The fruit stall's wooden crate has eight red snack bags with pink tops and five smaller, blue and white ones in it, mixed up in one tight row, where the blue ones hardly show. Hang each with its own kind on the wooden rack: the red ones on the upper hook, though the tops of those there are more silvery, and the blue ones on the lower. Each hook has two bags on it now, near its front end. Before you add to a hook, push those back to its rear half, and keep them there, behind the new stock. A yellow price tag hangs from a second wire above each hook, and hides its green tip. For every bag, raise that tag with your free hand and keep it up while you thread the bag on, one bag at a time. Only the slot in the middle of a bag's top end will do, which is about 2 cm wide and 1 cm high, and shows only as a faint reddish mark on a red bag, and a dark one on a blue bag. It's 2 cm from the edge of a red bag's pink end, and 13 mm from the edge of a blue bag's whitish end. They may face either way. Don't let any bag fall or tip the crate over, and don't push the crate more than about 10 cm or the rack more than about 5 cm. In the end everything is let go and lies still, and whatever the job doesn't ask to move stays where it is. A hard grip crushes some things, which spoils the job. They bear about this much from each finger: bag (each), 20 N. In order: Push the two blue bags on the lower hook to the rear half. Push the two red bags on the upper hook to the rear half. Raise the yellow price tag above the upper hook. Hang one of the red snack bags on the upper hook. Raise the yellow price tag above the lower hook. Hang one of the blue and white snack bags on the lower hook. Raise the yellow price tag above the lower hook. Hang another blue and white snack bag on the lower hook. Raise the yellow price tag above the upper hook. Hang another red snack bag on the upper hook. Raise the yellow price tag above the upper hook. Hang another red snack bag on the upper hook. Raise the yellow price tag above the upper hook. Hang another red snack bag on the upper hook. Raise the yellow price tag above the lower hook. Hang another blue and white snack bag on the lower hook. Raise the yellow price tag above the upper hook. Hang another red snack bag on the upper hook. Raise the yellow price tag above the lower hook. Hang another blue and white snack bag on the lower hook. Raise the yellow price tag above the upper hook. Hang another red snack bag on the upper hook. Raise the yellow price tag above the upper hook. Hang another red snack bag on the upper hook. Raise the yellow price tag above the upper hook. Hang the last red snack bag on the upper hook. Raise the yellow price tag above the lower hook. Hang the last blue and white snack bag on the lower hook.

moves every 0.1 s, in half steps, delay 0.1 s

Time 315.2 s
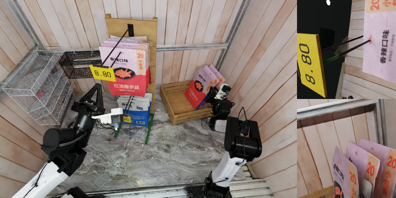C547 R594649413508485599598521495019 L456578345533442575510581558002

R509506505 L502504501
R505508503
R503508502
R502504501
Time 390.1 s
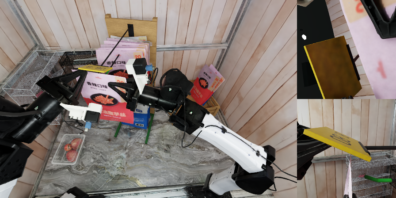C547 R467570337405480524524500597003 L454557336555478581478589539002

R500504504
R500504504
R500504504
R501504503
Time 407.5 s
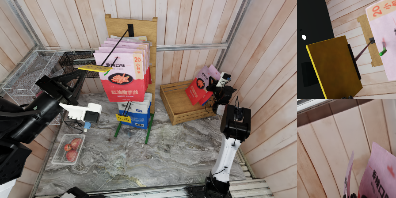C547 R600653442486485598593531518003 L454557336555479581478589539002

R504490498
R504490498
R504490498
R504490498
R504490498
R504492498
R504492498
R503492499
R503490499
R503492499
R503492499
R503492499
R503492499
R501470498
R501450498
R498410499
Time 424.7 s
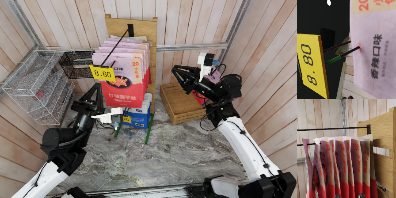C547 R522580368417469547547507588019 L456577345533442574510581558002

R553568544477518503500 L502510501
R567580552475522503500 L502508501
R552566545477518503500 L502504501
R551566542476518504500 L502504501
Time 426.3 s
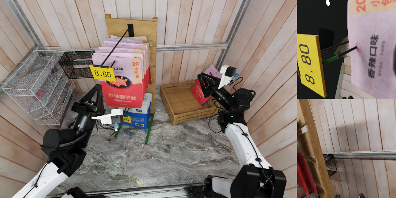C547 R556602385443474578575522563019 L456578345534443575510581557002

R567584552476524509500
R583594557473528510500
R568588550473522510500
R567588547473522510500
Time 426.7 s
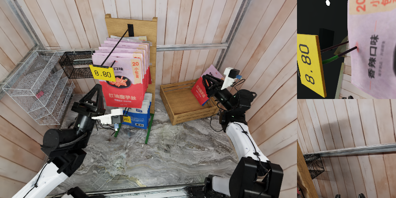C547 R564607389451477584580526554019 L456578345534443575510581557002

R570588547476524509500
R583596552475528511500
R568590546475524511500
R568590543475524511500
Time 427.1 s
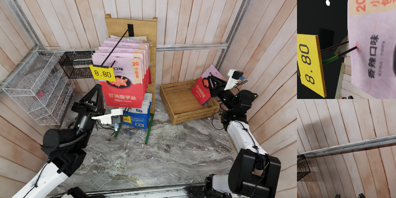C547 R573613394460480589584531545019 L456578345534443575510581557002

R572588543476524509500
R586596547474528508500
R570588539476524509500
R568582538479524508500
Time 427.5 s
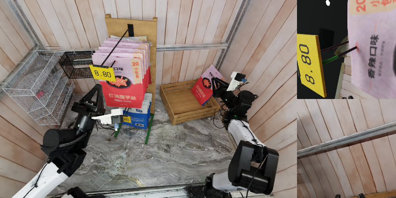C547 R582621399469484594587536535019 L456578345534443575510581557002

R572578539480526507500
R587586545478530506500
R571574538481524505500
R567572536484524504500
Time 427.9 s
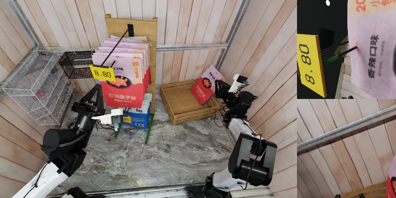C547 R591628404479489597589540524019 L456578345534443575510581557002

R569574537486524503500
R577580539486526503500
R575596538488528504500
R566596535491526504500
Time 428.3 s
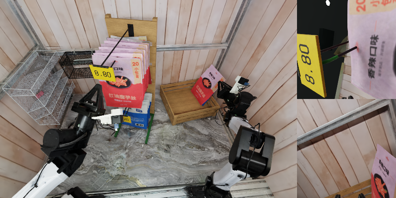C547 R599636409488492599589542514019 L456578345534443575510581557002

R554588530493524503500
R548582529496520502500
R542572527496516502500
R537566524496514502500
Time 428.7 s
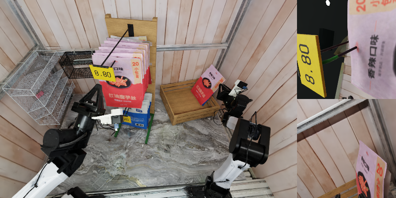C547 R605645413497491600590543506019 L456578345534443575510581557002

R532554521496512502500
R527540521496510502500
R524534522493508503500
R523534523492506505500
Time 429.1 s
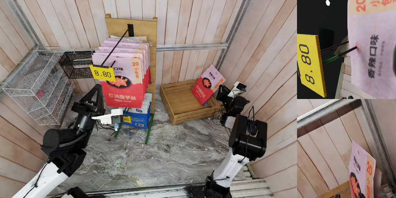C547 R608648416500489599591542504019 L456578345534443575510581557002

R523540523490506505500
R523548523487506506500
R523552523487506506500
R521554520486506508500
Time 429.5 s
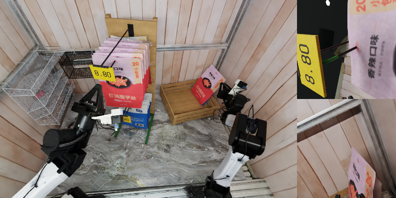C547 R610646418501486599591541505019 L456578345534443575510581557002

R518556513484504507500
R515554509484504507500
R515554509484504507500
R513554510484504507500
R513554510484504507500
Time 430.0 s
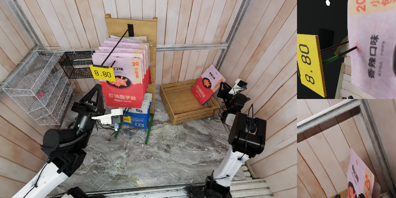C547 R610646420501486599591541505019 L456578345534443575510581557002

R512552507484504507500
R510538503490504505500
R506518501493502503500
R504506500
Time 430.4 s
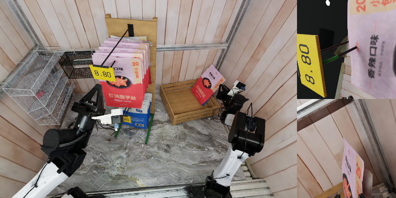C547 R611653421503493600590544501019 L456578345534443575510581557002

hold
R501498498
R501496498
R500496500
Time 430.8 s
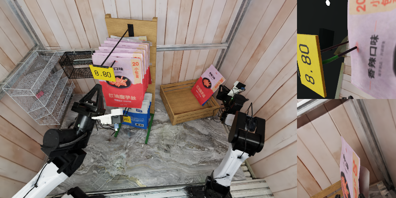C547 R612654421503494600590545500019 L456578345534443575510581557002

R498496499
R498496499
R498496499
R498496499
R498496499
R498496499
hold
R498496499
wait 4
R501494505503500499500 L507482516
R504492512 L514466532
R508492519504500498500 L519448546
R510494522 L519438546
R511506525503500499500 L509460520
R511512525 L499472483
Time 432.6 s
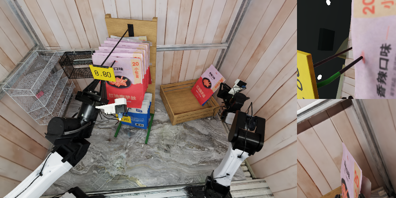C547 R613651423503491600590543501019 L459572351533443575510581558002

R511514528501500498500 L490474459499504502500
R511510528 L487470452498504503500
R510506527503500499500 L490474462495502509500
R510506527 L497478470491502511500
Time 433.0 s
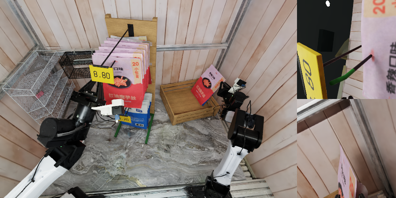C547 R615652426503490599590543502019 L458569346535444575510582557002

R499506518500498500500 L500486481487502518500
R488506512 L503492488483502520500
R479506504499496502500 L503496490483502525500
R476504502 L505498491483504525500
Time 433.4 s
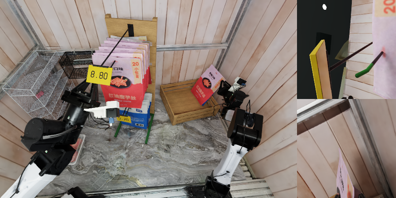C547 R615651428503488599591542502019 L457565342538449577506585553002

R471504510499492502500 L505500491485506526500
R465506519501490503500 L507500492485506526500
R467506532501488503500 L503500495485506526500
R466508545502486504500 L503498495486508524500
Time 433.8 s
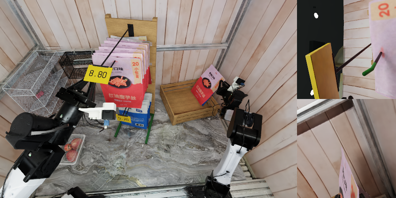C547 R614651429502488599590542504019 L457563340545459579499588547002

R464512553502484504500 L505500499486508524500
R459518553502482504500 L507502497486508524500
R460518548501482505500 L507502500487508522500
R463516543501482505500 L506504501489506522500
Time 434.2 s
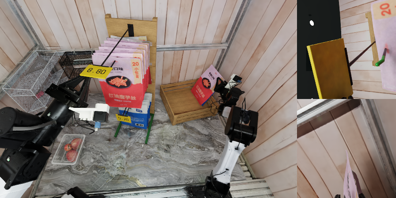C547 R611651436497485599590543509019 L455560337550466580493590543002

R464514537501484505500 L505506503491504518500
R469512524501486503500 L504500498494502517500
R473512514499490502500 L500494496497500517500
R475514511497490501500 L496488495499500513500
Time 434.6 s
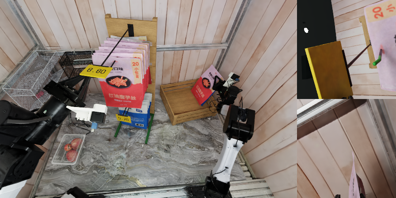C547 R609651440493483598589544513019 L455560337553473580487591540002

R475516511496492502500 L493488496499500513500
R475516511496492502500 L495490497499498513500
R475516511496492502500 L498488496499498513500
R478516510497492501500 L499494497500500512500
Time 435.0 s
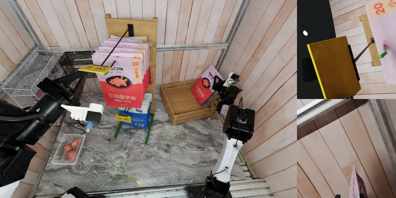C547 R609651441493483598589544514019 L454557336554475581482590540002

R484516507497494501500 L500500500499500509500
R493512503 L502504504499500506500
R499506502 L502500504
L501498503
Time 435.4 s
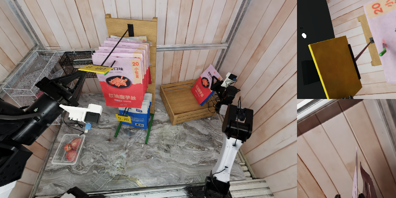C547 R606653442489484598588544517019 L454557335554478581479590539002

L501496503
L501496503
L499496502
hold
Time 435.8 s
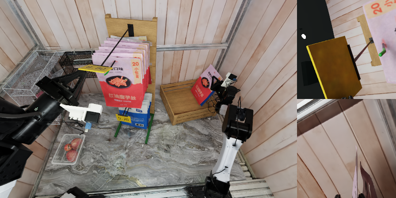C547 R606653442489484598588545517019 L454557336554478581478590539002

hold
hold
hold
R500500500499500502487
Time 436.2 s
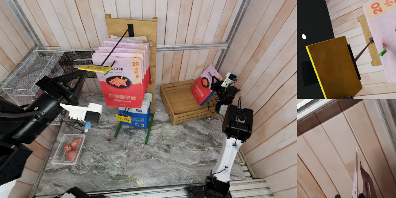C547 R606653442489484598588544517019 L454557336555478581478589539002

R500500500499500502487
R500498500500500500494
R502488497
R503484495
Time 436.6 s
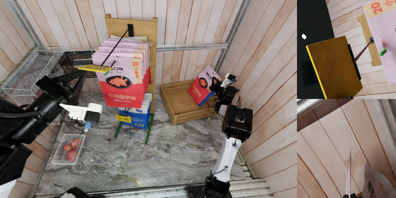C547 R606655442489486598588545516003 L454557336555478581478589539002

R503484495
R503486495
R503486495
R502486497
R502486497
R502486497
R502486497
R502486497
R502488497
R502488497
R502488497
R502488497
R502488497
R502488497
R501488498
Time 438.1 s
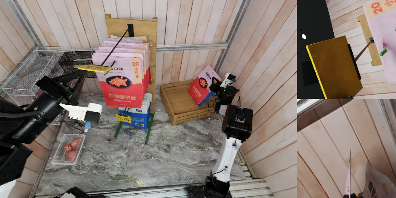C547 R605655442488486598588545517003 L454557336555478581478589539002

R501488498
R501488498
R501490498
R501490498
R501492498
R503494499
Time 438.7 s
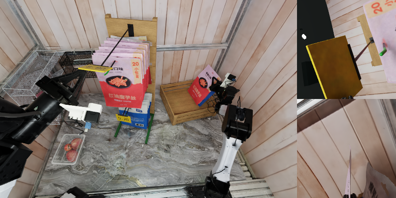C547 R605655442488485598588545517003 L454557336555478581478589539002

R501494498
R501494498
R500494500
R500472500
R500450500
R497412501
R496380502
R493358508
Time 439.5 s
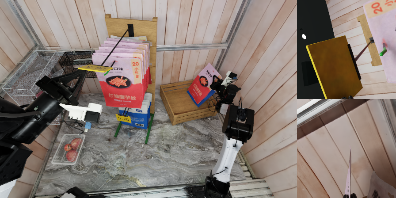C547 R605648441488485598588545517003 L454557336555478581478589539002

R490350508
R482362503
R477384500492500502500
R468430479489496503500
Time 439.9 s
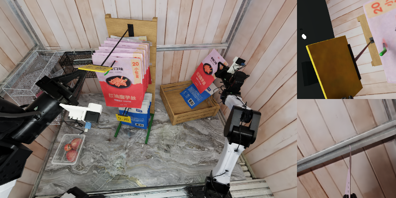C547 R604622441488479597589542520003 L454557336555478581478589539002

R461466460487492502500
R456490448488490500500
R452504441491486499500
R445506439492484498500
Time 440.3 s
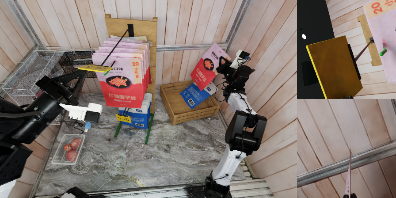C547 R599611433486480597588542522003 L454557336555478581478589539002

R443504436495482497500
R453496453499486497500
R451488450502484497500
R449486446503484495500
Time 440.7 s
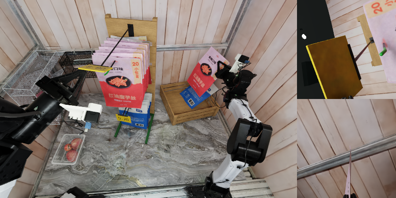C547 R592610422480481596587542526003 L454557336555478581478589539002

R444492434503484495500
R453492451502486497500
R453488451503484495500
R452490448502484497500
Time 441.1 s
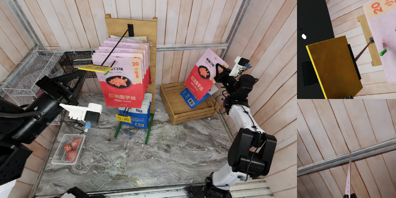C547 R586607412474479594586539532003 L454557336555478581478589539002

R448498439499484497500
R456502453499486497500
R456498453499486497500
R456502453497486498500
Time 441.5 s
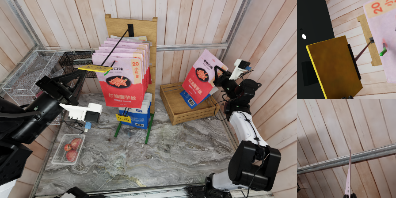C547 R579603401468476592585536539003 L454557336555478581478589539002

R451508442495484497500
R459510459494486499500
R459512459491486499500
R459520459488486500500
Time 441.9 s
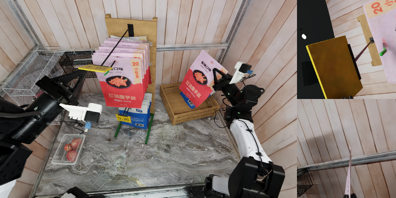C547 R572598390462472588584531545003 L454557336555478581478589539002

R454526452486484501500
R462526466486486501500
R462522466487486502500
R462524466486488501500
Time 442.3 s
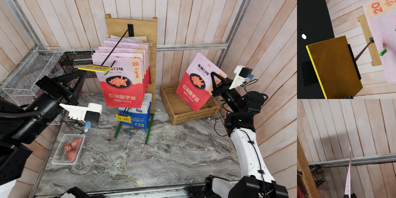C547 R566595380456471585581527551003 L454557336555478581478589539002

R457530458484486500500
R468530472483488501500
R466526471484488500500
R466530471483488501500
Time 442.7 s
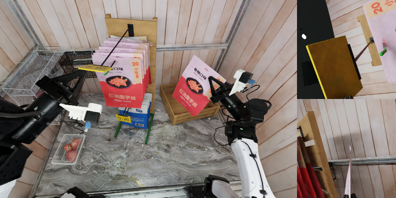C547 R559592369450469581579524557003 L454557336555478581478589539002

R459532464481486500500
R469532477481490500500
R469528477482490499500
R468530476481490500500
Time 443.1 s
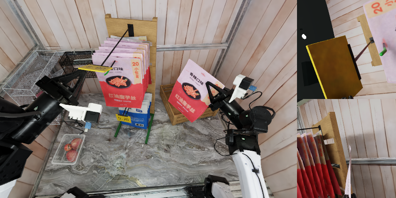C547 R552589357444468577575521563003 L454557336555478581478589539002

R460530469480488498500
R469532482480492498500
R470530484481492496500
R466528487481492496500
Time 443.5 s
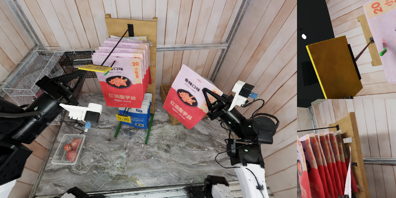C547 R546588347439467572570519569003 L454557336555478581478589539002

R458520477483490494500
R473518495483496497500
R471506494489498496500
R465498493492496493500
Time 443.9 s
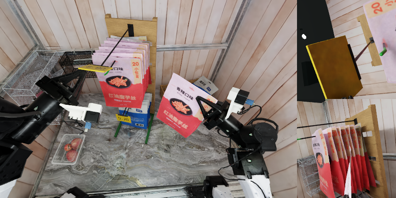C547 R538588338431469566563519575003 L454557336555478581478589539002

R452496490492492490500
R444492488493490489500
R440490492497490486500
R442492500498492485500
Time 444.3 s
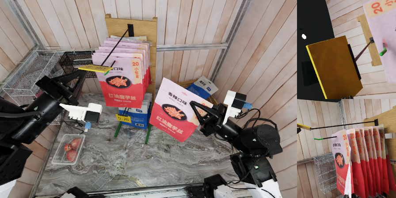C547 R530584329423468555553515583003 L454557336555478581478589539002

R433496514499490483500
R425498520500488481500
R420498520501486479500
R415492517502484480500
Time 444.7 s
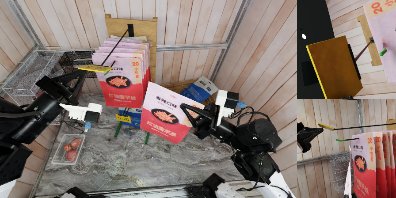C547 R520580324415469543542511590003 L454557336555478581478589539002

R413486513506484483500
R418484509508484484500
R412486515508486486500
R408488522508488486500
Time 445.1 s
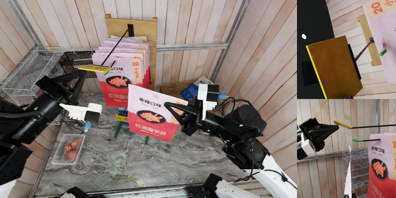C547 R507577323409474531531507595003 L454557336555478581478589539002

R414490523507490488500
R415484529508494491500
R413482532509498493500
R417482534508500495500
